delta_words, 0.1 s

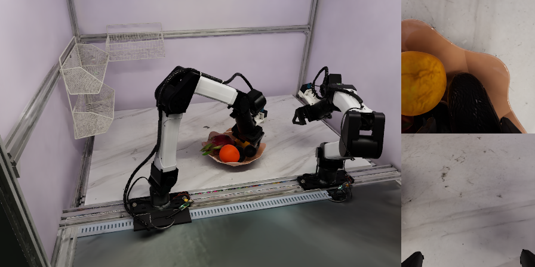R 417 591 1109, -31 71 63, 89 -1 45, 90. L 194 653 1020, 29 91 29, 70 0 -71, 58. Camera 742, 0 51 86, 100 0 0

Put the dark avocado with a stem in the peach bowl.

R right 0 open 1 L left 30 up 65 near 9 tipaway 1 ccw 2 tipleft 4 open 22
